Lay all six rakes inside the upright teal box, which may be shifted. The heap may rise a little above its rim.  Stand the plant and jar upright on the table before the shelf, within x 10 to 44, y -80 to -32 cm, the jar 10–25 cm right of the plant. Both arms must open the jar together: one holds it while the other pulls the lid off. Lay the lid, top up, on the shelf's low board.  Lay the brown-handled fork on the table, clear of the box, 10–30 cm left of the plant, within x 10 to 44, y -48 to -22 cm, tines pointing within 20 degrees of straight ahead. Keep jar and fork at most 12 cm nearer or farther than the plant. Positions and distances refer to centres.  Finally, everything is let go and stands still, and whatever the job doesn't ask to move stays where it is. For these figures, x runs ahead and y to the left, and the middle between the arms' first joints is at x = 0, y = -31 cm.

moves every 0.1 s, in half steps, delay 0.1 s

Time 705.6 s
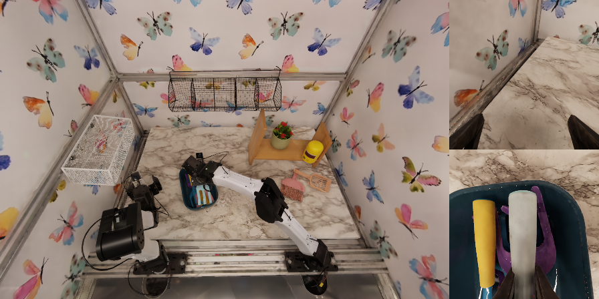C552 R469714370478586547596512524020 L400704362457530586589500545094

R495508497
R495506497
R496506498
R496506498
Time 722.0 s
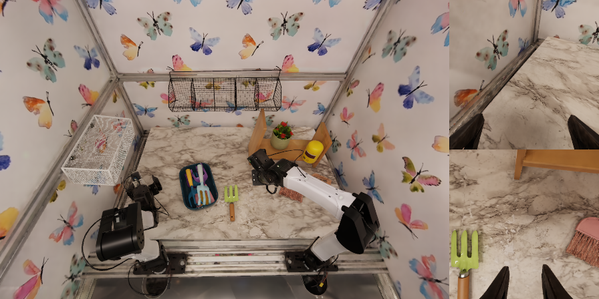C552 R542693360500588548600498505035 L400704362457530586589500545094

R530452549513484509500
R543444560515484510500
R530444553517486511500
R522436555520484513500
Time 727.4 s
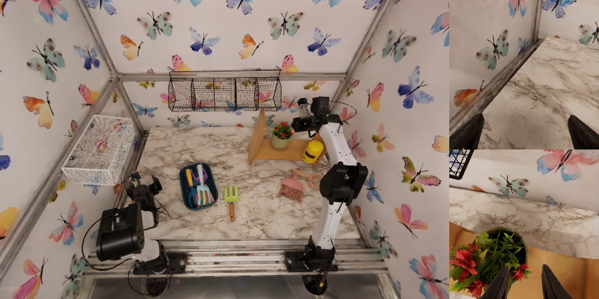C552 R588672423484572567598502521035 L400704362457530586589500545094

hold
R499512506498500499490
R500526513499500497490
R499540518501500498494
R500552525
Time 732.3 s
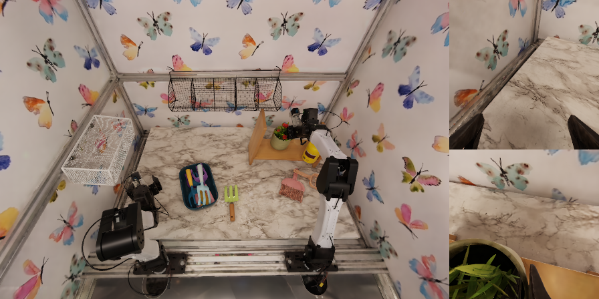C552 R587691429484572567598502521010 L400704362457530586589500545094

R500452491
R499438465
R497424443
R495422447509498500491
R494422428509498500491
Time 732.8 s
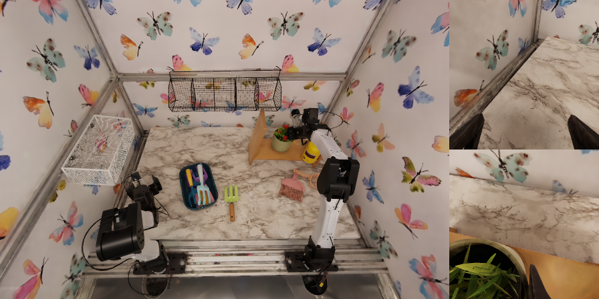C552 R587692424485576563598502521010 L400704362457530586589500545094

R493422425515498501491
R493420417520498502491
R494420440522498501492
R495420447524498502492
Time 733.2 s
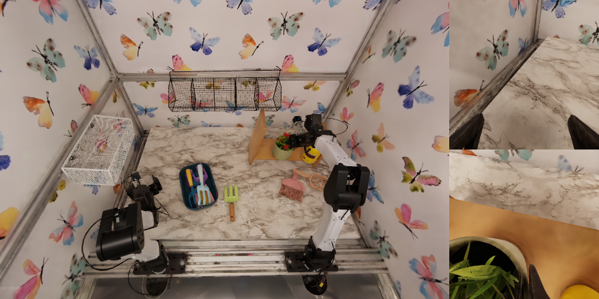C552 R586692410485580558598503521009 L400704362457530586589500545094

R495420447527500501492
R493418433529500502492
R495420447527500501492
R487420452529500502492
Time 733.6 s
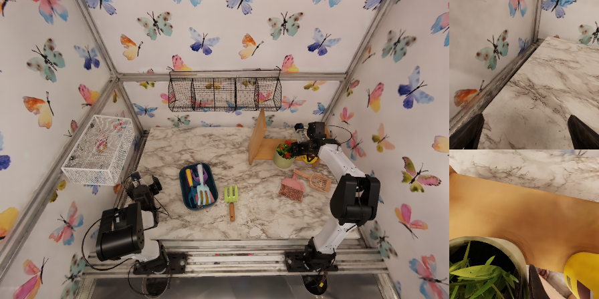C552 R586692397485581557598503521009 L400704362457530586589500545094

R479422455531498501492
R473424440530500503492
R475420459530500503492
R464416469535500503492
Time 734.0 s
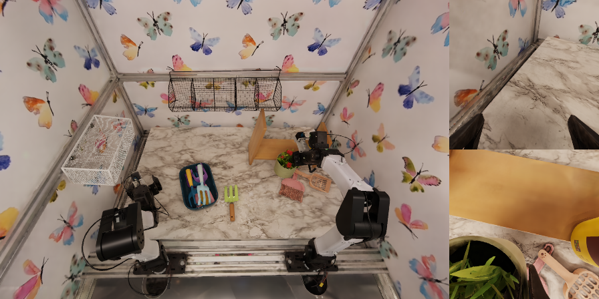C552 R584693382486582555598503521009 L400704362457530586589500545094

R457418470537500504492
R449428456536500506492
R458426473536500506492
R460424478536502506492
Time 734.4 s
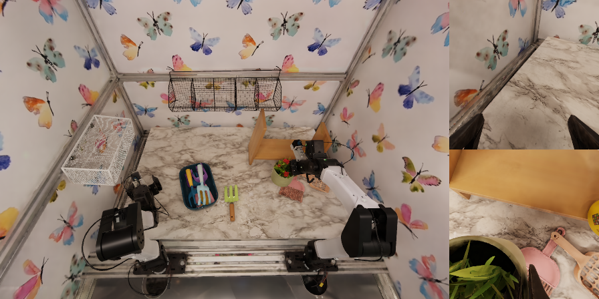C552 R578693373486582555597502522009 L400704362457530586589500545094

R459426475536504506492
R449434461535504507492
R457434474534504509492
R460436474533506511492
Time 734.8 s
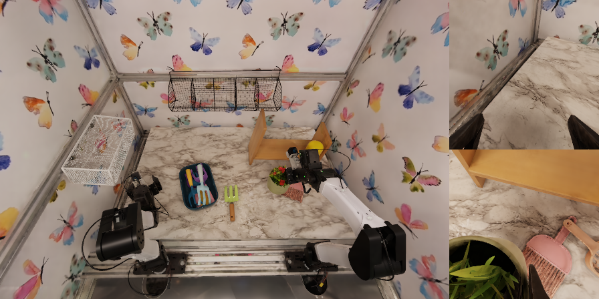C552 R572693363486582556597500524009 L400704362457530586589500545094

R459440471531508510492
R451444457531506510492
R459442471530506512492
R461444472529508514492
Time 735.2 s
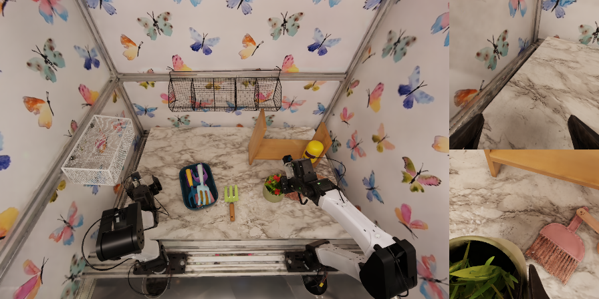C552 R564694352485581557596499527009 L400704362457530586589500545094

R460448469529512514492
R451452455529510514492
R460450469527510517492
R467458473525514516492
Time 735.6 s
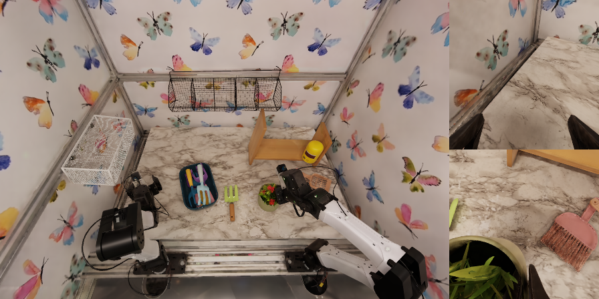C552 R557695342485580558596496529009 L400704362457530586589500545094

R465466472524516518492
R454474459524514518492
R464468474525514521492
R480486496524518522492
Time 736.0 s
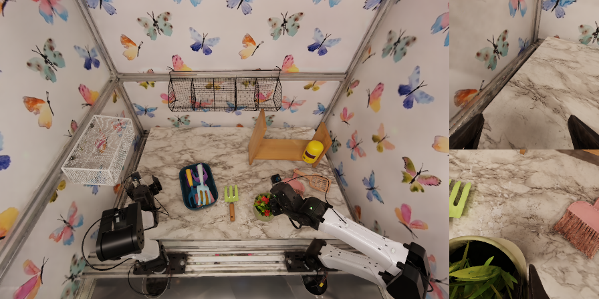C552 R551698332487580558595493531009 L400704362457530586589500545094

R489502512525520525492
R486514517525516525492
R474492522526510528492
R467478532528510531492
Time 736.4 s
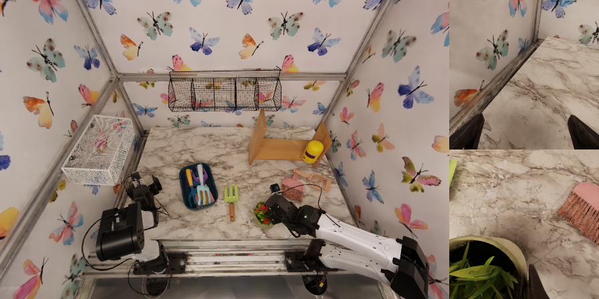C552 R554707329492582557596491526009 L400704362457530586589500545094

R463470539528508531492
R466476538528508529492
R468474533525506525492
R476480528523506521492
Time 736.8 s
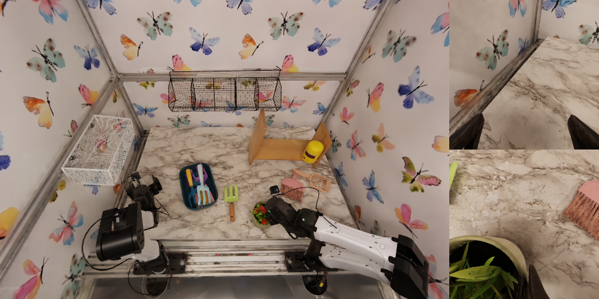C552 R552710331489578561597495524009 L400704362457530586589500545094

R480484523519504519492
R484488521518504517492
R486492517515504515492
R490498515514504512492
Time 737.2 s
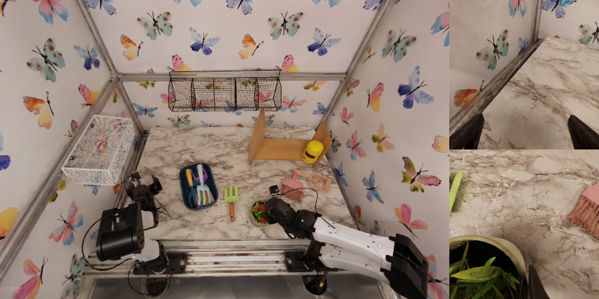C552 R551710332487576564597498523009 L400704362457530586589500545094

R491502513512504511492
R494500511510502510492
R496498507510502507492
R497498505508502507492
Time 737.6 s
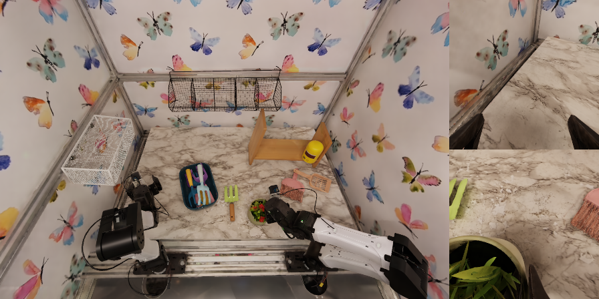C552 R550710333485574566597500522009 L400704362457530586589500545094

R500498504506502506492
R500498504506502506492
R500498504506502506492
R500498504506502506492
R500498504506502506492
R498498504506502506524
R498498504506502506524
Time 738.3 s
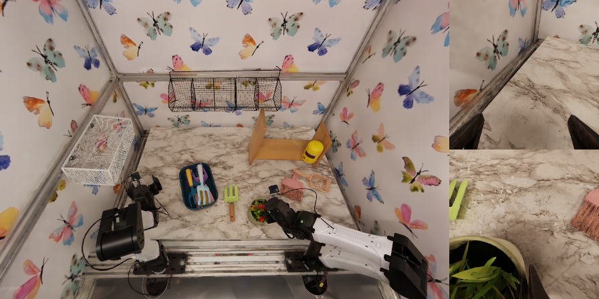C552 R549710333485574566597500522011 L400704362457530586589500545094

R498496504506502506519
R498492504506502506500
R499490502504500505500
R499492502
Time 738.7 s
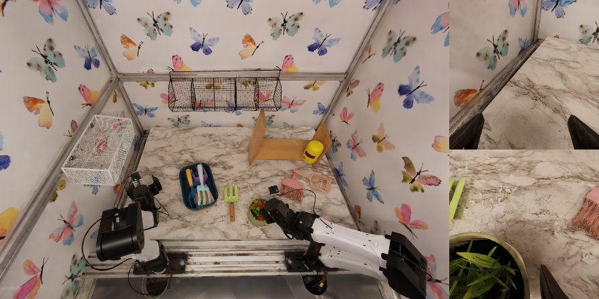C552 R550711333485573567598500522031 L400704362457530586589500545094

R501466494
R502442488
R503400479
R502366476
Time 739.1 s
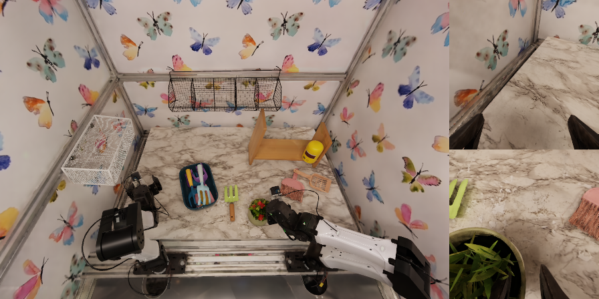C552 R550706331484572567597501523031 L400704362457530586589500545094

R505352487
R514356496500506496500
R537398520504516493500
R554434539507524492500
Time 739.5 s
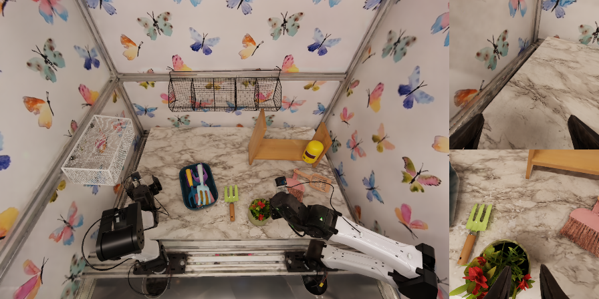C552 R549684331481569569597504523031 L400704362457530586589500545094

R561466547508526493500
R561478556514526496500
R551480564521524500500
R545484568524522502500
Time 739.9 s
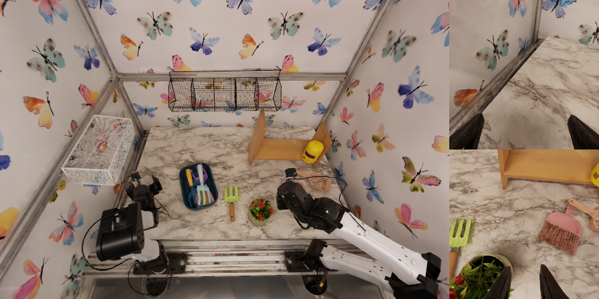C552 R559680338495568573600500506031 L400704362457530586589500545094

R546490571525522500500
R545486577529522502500
R541484575529522502500
R541484579530524500500
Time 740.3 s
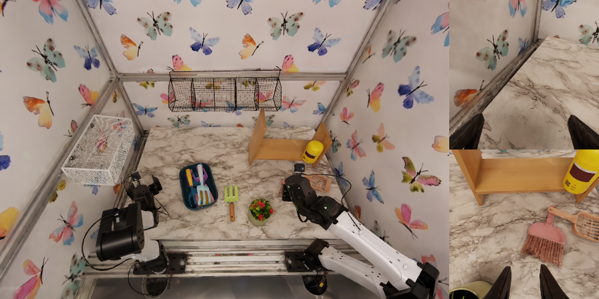C552 R571683348510562578599499488031 L400704362457530586589500545094

R544482583530524498500
R545480581530524498500
R547478580531524497500
R548476583534526496500
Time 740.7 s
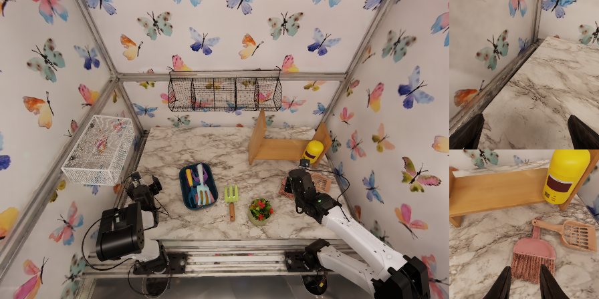C552 R578685356521556580597497476031 L400704362457530586589500545094

R547476580532526495500
R552478581532526495500
R552474581533526493500
R552474576533526493500
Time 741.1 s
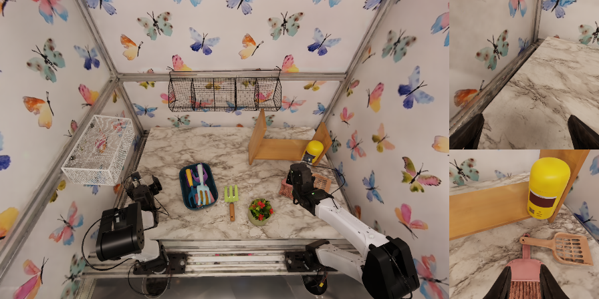C552 R587687366535548580592496462031 L400704362457530586589500545094

R535470558528518495500
R530468550525516496500
R527466547525514496500
R528472545521514495500
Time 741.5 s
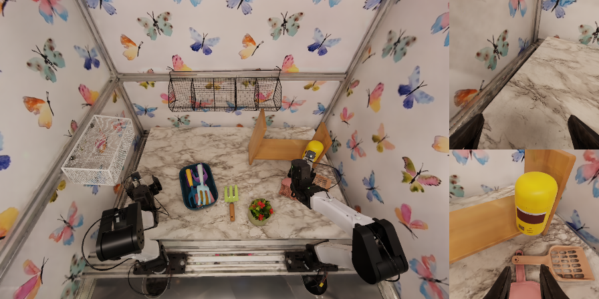C552 R593688373545541580588497452031 L400704362457530586589500545094

R524470543521512495500
R519466540520510497500
R517462539520508497500
R516462538520508497500
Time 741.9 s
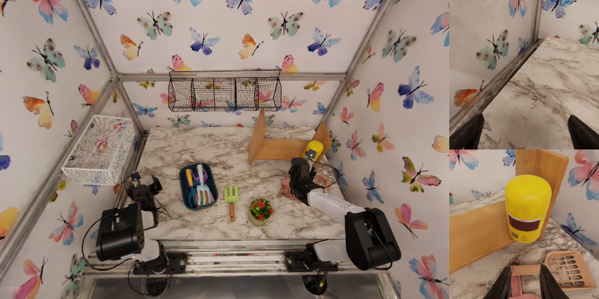C552 R597690377551537578584496446031 L400704362457530586589500545094

R514462537518508496500
R514466537517506498500
R512466532517506498500
R510466528514504499500
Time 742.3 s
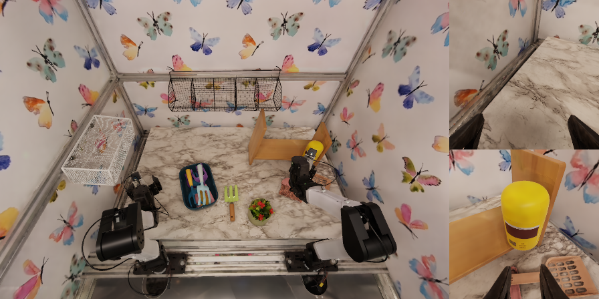C552 R599689379554534577583496444031 L400704362457530586589500545094

R504466525514502499500
R503468524512500500500
R502470522512500500500
R502470522512500500500
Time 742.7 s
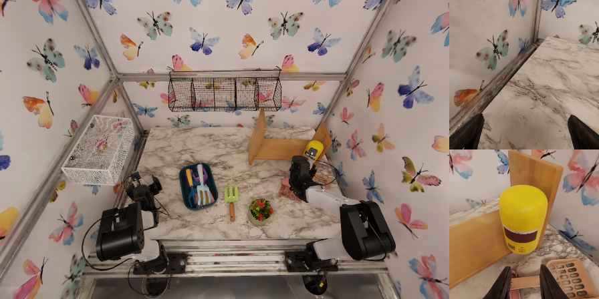C552 R600689380555533577582497443031 L400704362457530586589500545094

R501474519509500500500
R500484512506500501500
R500494504
hold
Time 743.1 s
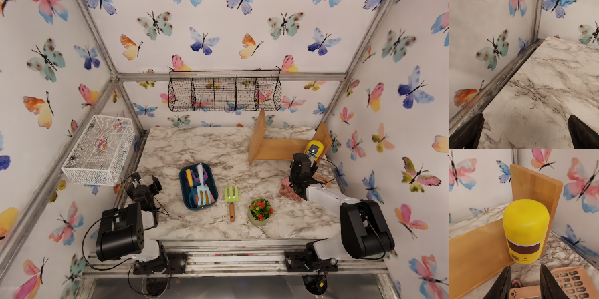C552 R600685382555529578582500442031 L400704362457530586589500545094

R498504499
R498504499
R498504499
R498504499
R498504499
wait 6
R506510506498500499540
R513516514498500499540
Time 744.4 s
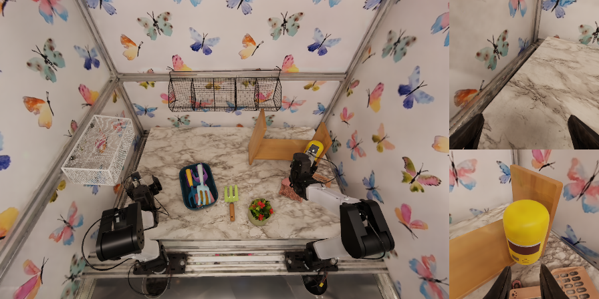C552 R600685382555529578582500442040 L400704362457530586589500545094

R517520523500500500538
R519514528503498499518
R517504532506498501509
R515496535509496500500
